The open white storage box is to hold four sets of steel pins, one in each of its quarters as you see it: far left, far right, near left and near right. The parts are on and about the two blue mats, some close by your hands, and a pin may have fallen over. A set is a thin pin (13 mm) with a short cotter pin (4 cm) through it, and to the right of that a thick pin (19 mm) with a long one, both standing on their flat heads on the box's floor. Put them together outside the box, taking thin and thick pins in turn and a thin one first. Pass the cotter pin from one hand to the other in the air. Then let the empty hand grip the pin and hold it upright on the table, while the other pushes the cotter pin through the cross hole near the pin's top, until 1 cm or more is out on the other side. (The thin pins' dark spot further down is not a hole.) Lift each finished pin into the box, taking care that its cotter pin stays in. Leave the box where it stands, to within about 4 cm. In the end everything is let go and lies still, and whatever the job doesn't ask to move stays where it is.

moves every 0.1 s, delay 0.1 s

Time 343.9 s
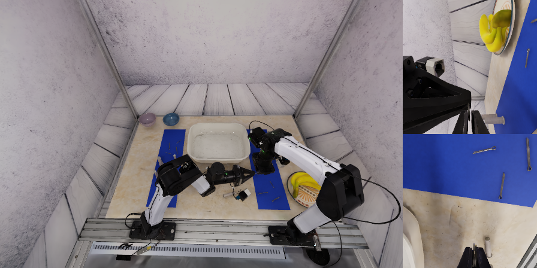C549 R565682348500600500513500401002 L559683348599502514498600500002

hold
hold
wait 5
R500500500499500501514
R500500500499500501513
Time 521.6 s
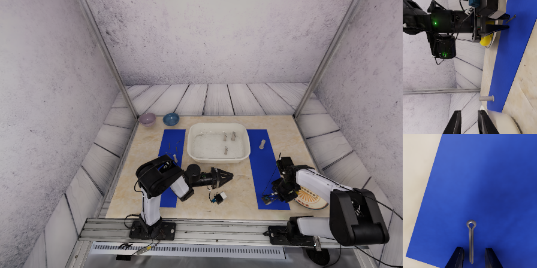C549 R590712330500600500457500590019 L533683344599504513496600499016

R499505497499500500495
R499505497499500500495
R499505497499500500495
R499505497499500500495
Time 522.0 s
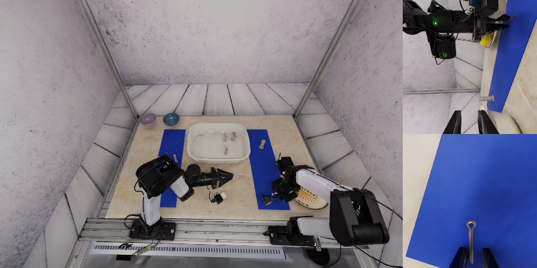C549 R591712330500600500457500590013 L533683344599504513496600499016

R500505497499500500495
R499505497499500500495
R499505497499500500495
R500505497
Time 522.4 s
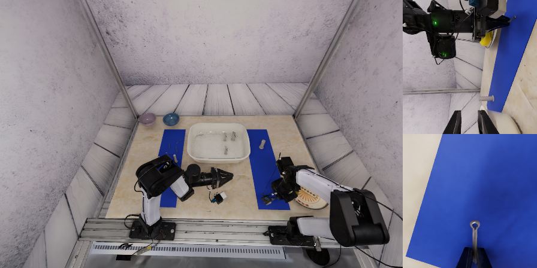C549 R591712330501600500457500590003 L533683344599504513496600499016

R499505497
R499505497
R499505498
R499497497499500500508
R499490497
R499478497
R500465498
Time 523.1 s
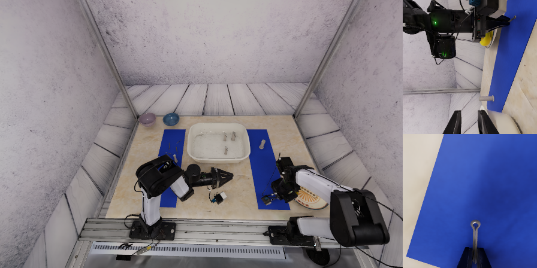C549 R590712329501600500456500590003 L533683344599504513496600499016

R490460508500504501500
R480462513499508501500
R477471510497510502500
R476474510495513502500
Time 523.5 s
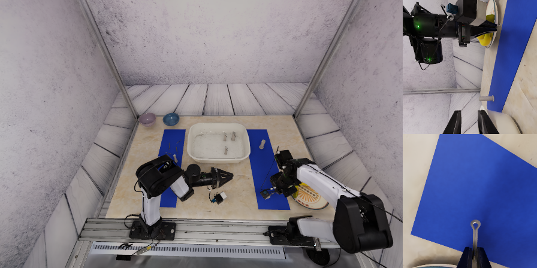C549 R586702334500600503457497590003 L533683344599504513496600499016

R475473511496515502500
R476473513497513501500
R475472514497514501500
R475472514497515501500
